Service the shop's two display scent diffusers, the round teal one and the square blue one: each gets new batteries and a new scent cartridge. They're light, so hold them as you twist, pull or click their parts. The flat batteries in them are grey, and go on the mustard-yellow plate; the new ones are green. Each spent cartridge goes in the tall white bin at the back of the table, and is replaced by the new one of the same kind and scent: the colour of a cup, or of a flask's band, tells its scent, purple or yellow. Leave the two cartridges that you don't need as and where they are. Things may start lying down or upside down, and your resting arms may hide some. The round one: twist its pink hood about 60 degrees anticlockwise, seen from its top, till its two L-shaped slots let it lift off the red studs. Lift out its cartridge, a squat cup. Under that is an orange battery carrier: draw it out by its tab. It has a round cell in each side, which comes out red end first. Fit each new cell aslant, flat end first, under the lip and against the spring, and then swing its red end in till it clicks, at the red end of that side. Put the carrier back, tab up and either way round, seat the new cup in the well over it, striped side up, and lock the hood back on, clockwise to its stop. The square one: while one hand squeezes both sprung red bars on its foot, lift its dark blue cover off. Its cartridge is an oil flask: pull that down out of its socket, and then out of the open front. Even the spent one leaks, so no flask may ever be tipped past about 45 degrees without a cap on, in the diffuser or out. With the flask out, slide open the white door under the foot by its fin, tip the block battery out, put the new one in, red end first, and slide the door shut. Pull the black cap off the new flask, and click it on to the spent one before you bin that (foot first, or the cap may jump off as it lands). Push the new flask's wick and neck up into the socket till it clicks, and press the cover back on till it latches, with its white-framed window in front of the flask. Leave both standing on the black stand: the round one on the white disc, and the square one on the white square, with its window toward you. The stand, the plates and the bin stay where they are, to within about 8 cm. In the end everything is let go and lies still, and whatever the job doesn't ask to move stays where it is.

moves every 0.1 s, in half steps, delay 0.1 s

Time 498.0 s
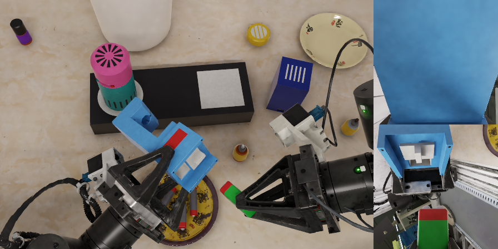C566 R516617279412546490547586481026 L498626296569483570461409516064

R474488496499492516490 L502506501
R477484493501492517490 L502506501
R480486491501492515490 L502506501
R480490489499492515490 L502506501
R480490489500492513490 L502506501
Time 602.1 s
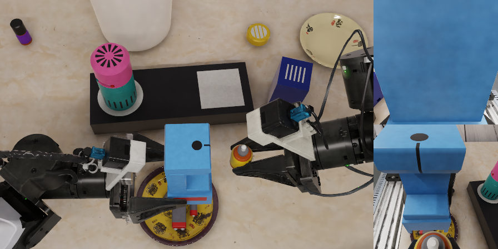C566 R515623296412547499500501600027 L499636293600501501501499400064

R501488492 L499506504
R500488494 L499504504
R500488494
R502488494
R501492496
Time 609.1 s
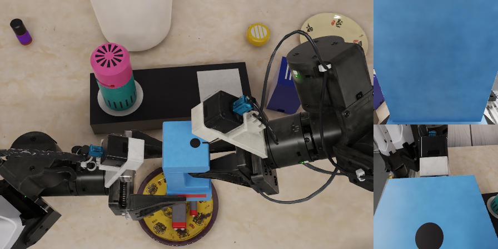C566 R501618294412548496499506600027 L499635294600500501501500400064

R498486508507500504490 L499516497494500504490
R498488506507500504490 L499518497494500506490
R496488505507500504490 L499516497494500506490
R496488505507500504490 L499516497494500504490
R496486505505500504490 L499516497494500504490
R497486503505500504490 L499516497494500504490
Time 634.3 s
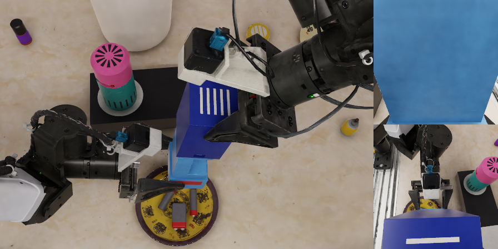C566 R505608305432573501502500600064 L499655304598519502502497400064

R491508501497496497490
R494512500
R494512498 L501496498
R497518497498496499490 L501496498
R497524495 L501496498
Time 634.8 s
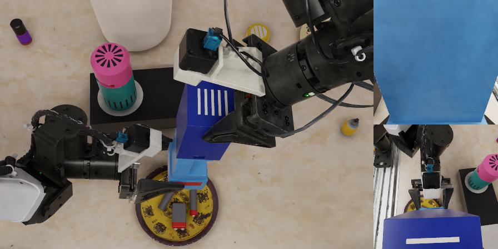C566 R505609306434575500502502600064 L499655304598520501502497400064

R497524495499496497490 L502496501
R497516495 L502494501
R499508496 L499494502
R499506496 L499496502
R499506496 L499496502
R499506496 L499496502
R499506496 L499496502
R501504496 L499496502
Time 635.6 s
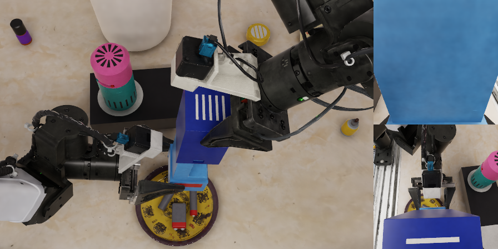C566 R505612305434576499501503600064 L499655303598520501501497400064

R501504498 L499496502
L501496503
L499496502
L499496502
L499496502
L499496502
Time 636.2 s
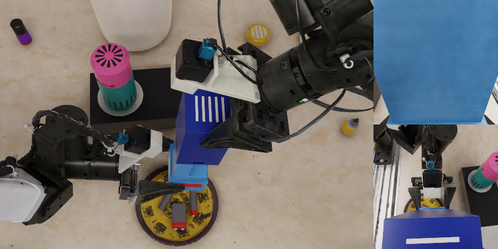C566 R505612305434576499500502600064 L499655303598520501501497400064

hold
hold
hold
hold
hold
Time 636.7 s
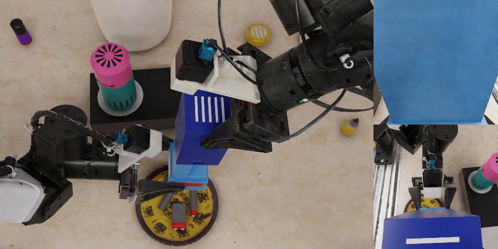C566 R504612305434575498499502600064 L499654303598519501501498400064

R498528499
R494556498
R492574499
R492566499
R492554499
R496532499
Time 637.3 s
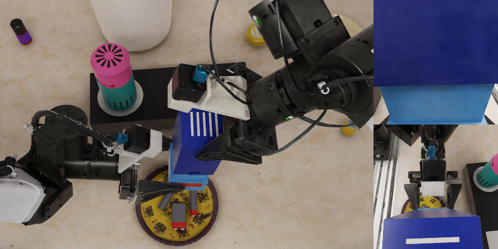C566 R503623305434575497499503600064 L499654303598519501501498400064

R496524499
R496522499
R496524499
R496522499
R499514497
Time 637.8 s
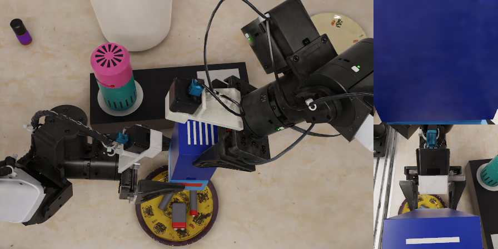C566 R503629304434575497499503600064 L499654303598519501501498400064

R499512497
R499514497
R498518499
R498520499
R496518499
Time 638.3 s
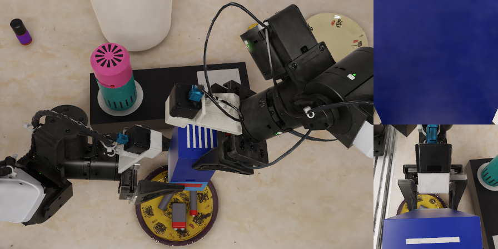C566 R502631304434575498499502600064 L499655303598520501501498400064

R497516501 L501496503
R497516501 L501494503
R497514501 L501494503
R497514501 L503496503
R497514501 L501494503
R497514501 L501494503
R497514501 L501494503
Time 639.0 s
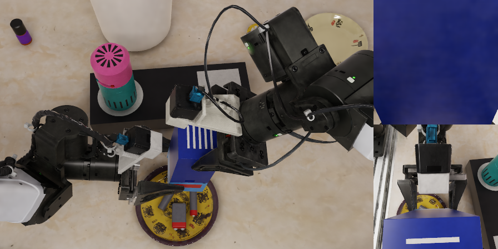C566 R502632304433575498499502600064 L499655303598520501501497400064

R498512499 L503492503
R500512500 L503492503
R500512500 L503492503
R500512500 L503492503
R500512500 L503492503
R500510500 L503492503
R500512500 L503492503
R500512500 L503492503
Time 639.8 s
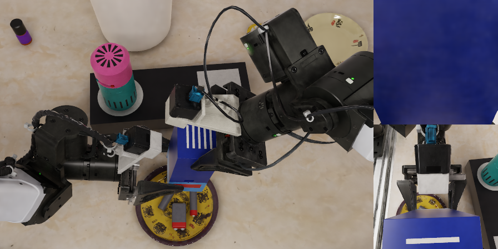C566 R502632304433574499500502600064 L498656303598521501501497400064

R501512498 L503492503
R501512498 L504492501
R501512498 L504492501503500499531
R501512498 L503492503503500499530
R501510498 L502494501503500499526
R497490501 L490538486487500513500
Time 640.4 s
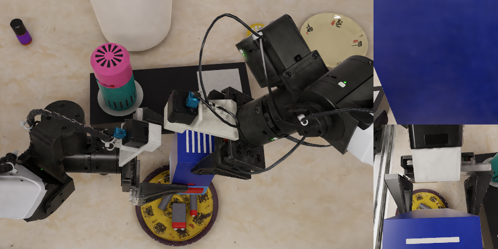C566 R503636304436577498501503600064 L500648305599512502501506400092

R495472503504500508490 L485570482476498522500
R495470503503500509490 L485576482474498523500
R495470503503500509490 L466566487476498522500
R495470503503498509490 L454552491477498518500
R493472502503498509490 L447538493480498517500
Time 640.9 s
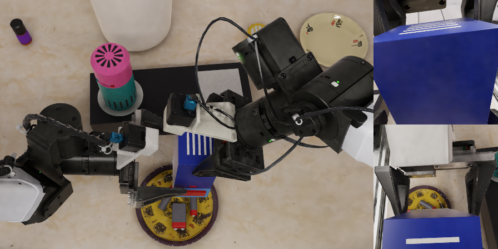C566 R503637304437578497501504600064 L499649304599513501500506400093

R494476500502498507490 L460526495484500511500
R497488497 L466524489484502511500
L469530486482504511500
L466532487482502511500
R502504501 L468528489482502511500
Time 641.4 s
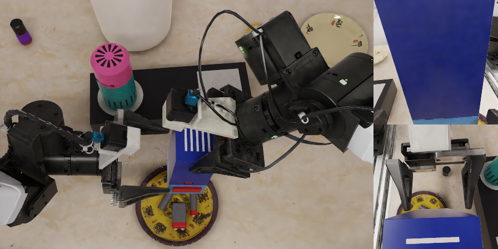C566 R502633304434575498499503600064 L492649304599515503502506400093

L472528489482502511500
L472526489480502508500
L473526487480502508500
L475528487480502508500
L483526488480502508500
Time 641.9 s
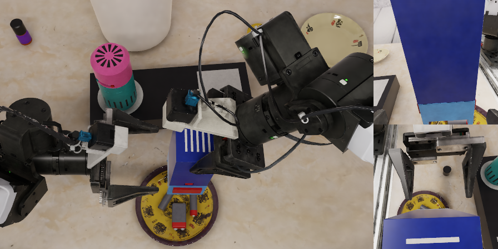C566 R502633303435576497499503600064 L489649305599515503502506400093

L487526487480504508500
L491528489480502508500
L491526489480502508500
L490524491480500508500
L492522491483500507500
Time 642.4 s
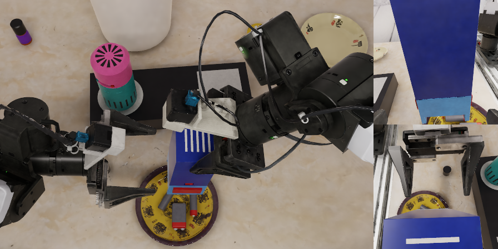C566 R502633303435576497499503600064 L487649304599516502501505400093

L494518492485500506500
L496516494488500504500
L497512495491500503500
L499508497
L501504498
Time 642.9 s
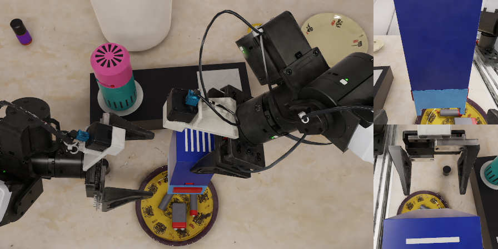C566 R502633304435576498499503600064 L486651303598519501501499400093

hold
hold
hold
R505504516498516499490
R508504532499532497490
R513506549499548497490
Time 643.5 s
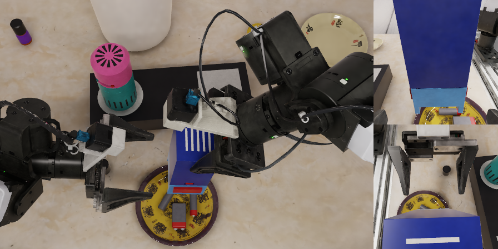C566 R502633304435576498501504600064 L486652303598519501501498400093

R517508558499556496490
R522510562501560496490
R523504564503562497490
R524500567505564497490
R524498569505564497490
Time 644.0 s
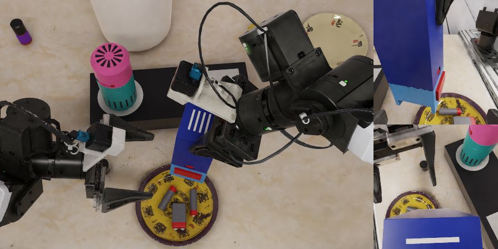C566 R504636312439578513530507595064 L486652303598519501501498400093

R525496571507566498490
R525498571508566496490
R526498574508568496490
R524500575508568496490
R522500579508568496490
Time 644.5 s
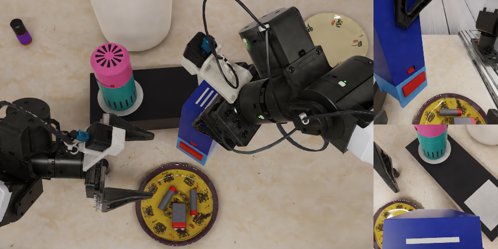C566 R508637322450581531561507579064 L486652303598519501501498400093

R521494583509566497490
R519482584513566498490
R519474584515566499490
R519474582515568499490
R521478578514568496490
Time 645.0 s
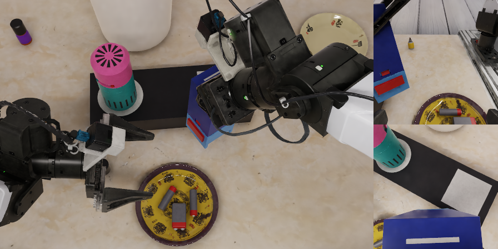C566 R512640333466584542584507554064 L486652303598519501501498400093

R524482573513568494490
R527486570511568493490
R526486550513552494490
R529486545513548492490
R531484542511546491490
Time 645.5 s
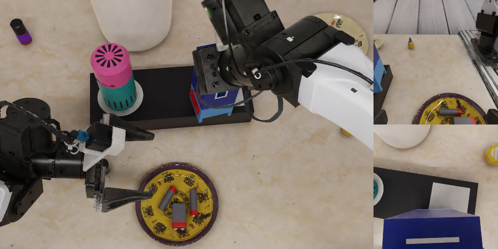C566 R514641343482585549597506525064 L486652303598519501501498400093

R527482545512546489490
R523482539514536490490
R525484532514534490490
R529484528514532490490
R527484532514532490490
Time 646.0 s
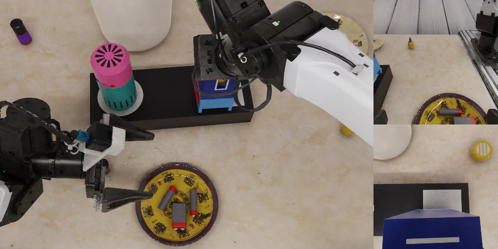C566 R515641348492586550600505508064 L486652303598519501501498400093

R527484534514532488490
R527482534513534487490
R528482530513530487490
R528482524514524488490
R529484516514520488490
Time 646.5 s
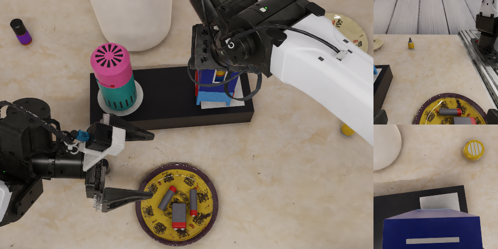C566 R516641351497586550600505497064 L486652303598519501501498400093

R527484515515516486490
R525484514515514486490
R525484514515514486490
R523484514513512487490
R519486513512510489490
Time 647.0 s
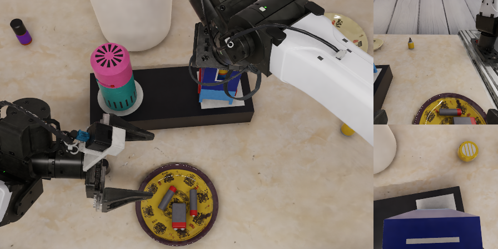C566 R517641352501586552600503493064 L486652303598519501501498400093

R514488509509506490490
R510490508506504494490
R504492506506502496490
R501494503
hold
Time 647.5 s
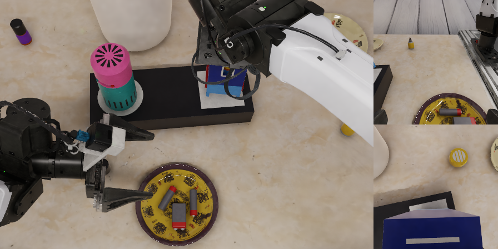C566 R520639353507583555599499489064 L486652303598519501501498400093

hold
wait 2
R496508501
R492514499
R490520499
R491524497
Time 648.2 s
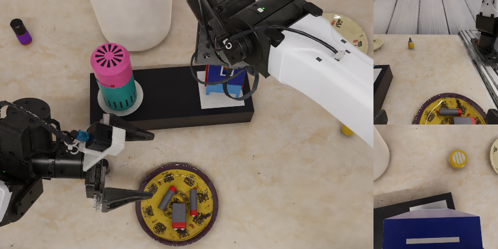C566 R519639353507583556599499489064 L486652303598519501501498400093

R495532496
R501538496
R504542495
R504538495
R503530497
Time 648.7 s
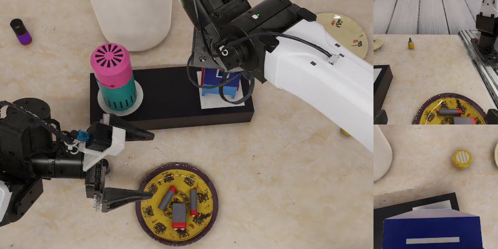C566 R518641353506582557599500490064 L486652303598519501501498400093

R501524498
R501522498
R503522497
R503522497
R504520495
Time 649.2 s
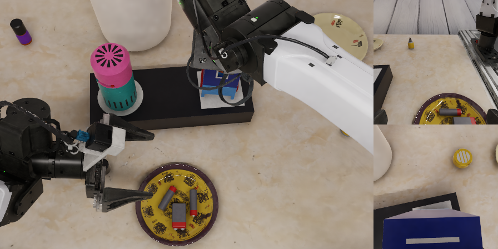C566 R518642353506582557599500490064 L486652303598519501501498400093

R501516496
R501508498
R501508498
R501508498
R501506498
R501506498
R501506498
R501506498
R501506498
R501506498
R501504498
R501506498
R501506498
R501504498
R501504498
R501504498498500499522
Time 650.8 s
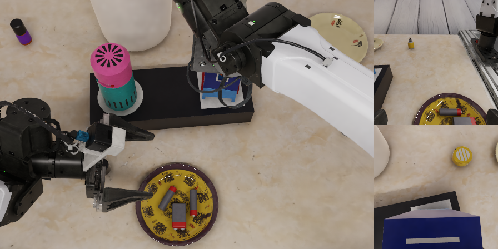C566 R518644353506582556599500489064 L486652303598519501501498400093

R501504498498500499522
R501504498498500499519
R504504495
R504504493
R504504495
R504478476
R501454458
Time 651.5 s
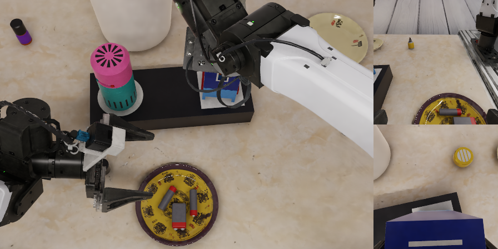C566 R517644353506582557599500489084 L486652303598519501501498400093

R498428442
R495398437
R499402458506500506500
R508424475507502504500
R513456487
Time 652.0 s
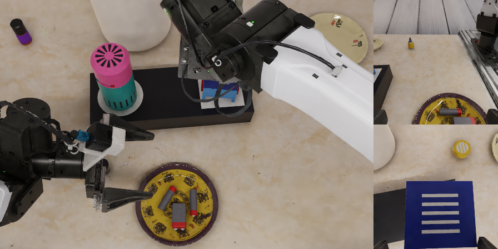C566 R515636345506583555600499491084 L486652303598519501501498400093

R511474491
R506474496
R503472497505500504500
R501472498505500504500
R501474498505500504500
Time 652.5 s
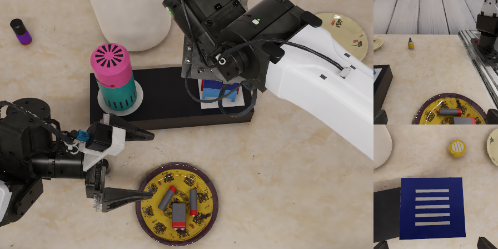C566 R517635344508584554599497490084 L486652303598519501501498400093

R500480500
R500490500
hold
hold
hold
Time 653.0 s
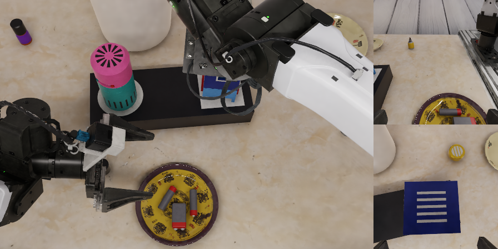C566 R517631344507583556599499489084 L486652303598519501501498400093

hold
R522514484504506499492 L477516505501496504487
R544524468508512496492 L455532508499492510487
R566536454513518494500 L437546511498488514493
R552526469514516496500 L449538502499494510500
R550526474516516497492 L451534496501496511486
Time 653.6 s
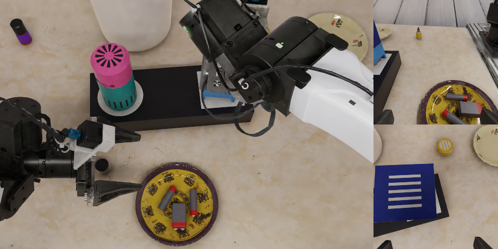C566 R524635338512581557599496485077 L480657306597524508509496400081

R552528475518518497492 L447534495503498509486
R564538464516520495495 L437538498503494511492
R551528473514518496500 L451528495504498508500
R552528477516520497492 L454530493501500509486
R556534476518520495492 L451532496501498509486
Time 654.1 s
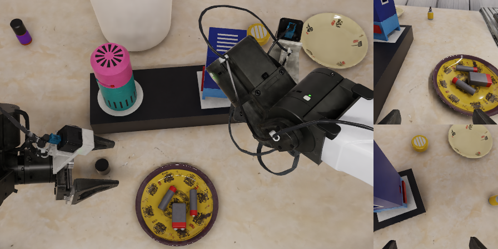C566 R536639330520576562597495475067 L469665308593533515517496402064

R569548468517522493500 L440538503501494511492
R557536474515518494500 L455528502502498507500
R554536484519520494500 L455528502501498509500
R558544490521522494500 L449532507503496509500
R573558484520526492500 L437538511502492513500
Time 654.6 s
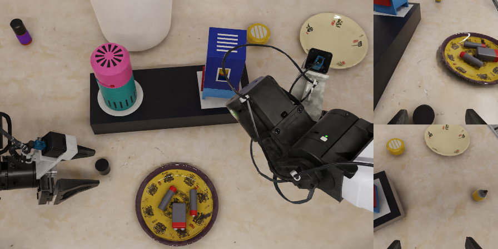C566 R547646325530569566593494464061 L458673309590539520523496403053

R558544490517522493500 L452532505501496511500
R557542500519522494500 L475516498502500507500
R561548507521524494500 L493502496
R573564507521528492500 L499498497
R559550507517522493500 L499496497
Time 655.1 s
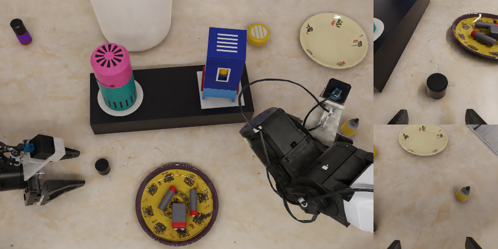C566 R558656322541562567588494452061 L451678310586544523527498404053

R552550515519522494492 L498496499
R552554521521522494492 L499494497
R560568522520524492500 L500494500
R549556516515518492500 L499494502
R540542519517514493500 L499494504
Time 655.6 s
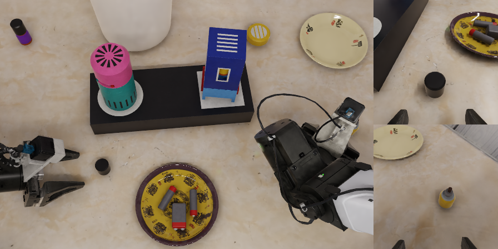C566 R569668323553554565580495440053 L451678309586545523526498404053

R534532519518512495500 L499494502
R535534514515514494500 L502496501
R534532507511512493500
R530526506511510493500
R529522501508508494500
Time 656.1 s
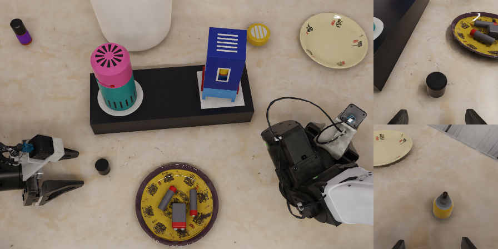C566 R573674327558548566575499434053 L451678310586545523527498404053

R528522499504508493500
R527520496504508495500
R525522495502508494500
R528524492500506494500
R525522489498506493500
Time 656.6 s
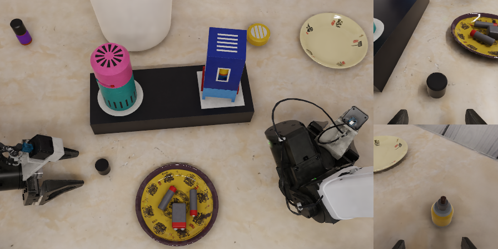C566 R576676329561544566573502432053 L451677310587544523526498404053

R521518488498504493500
R517514487498504493500
R517514487496502494500
R518514485494502494500
R518516483494502494500
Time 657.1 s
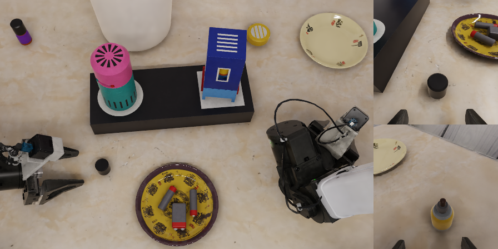C566 R577677329562542566572503431053 L451677310587544523527499404053

R515514486494502494500
R509508492
R503502497
hold
hold
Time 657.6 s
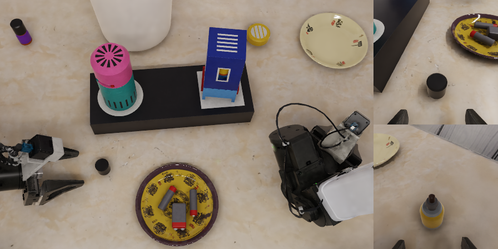C566 R578679327563542565572499430053 L451677310587544523527498404053

hold
L513508504
L529516507
L527514509
L527516515
L521520520
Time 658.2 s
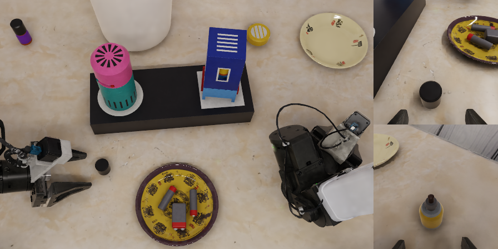C566 R579679327564542565571499430053 L455678310588543522525499403053

L524526516
L516524514
L511520518501496504500
L509518518501496504500
L512522514500496506500
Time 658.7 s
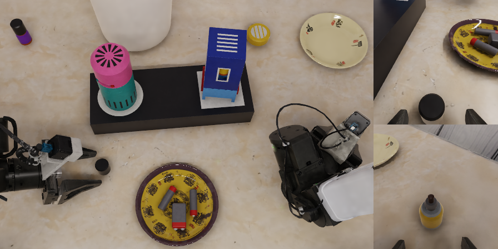C566 R579679327564542565571499430053 L459679311588541522525498403053

L513524513500496506500
L513524513500496506500
L508522515500496506500
L504518514500494506500
L500516513502494507500
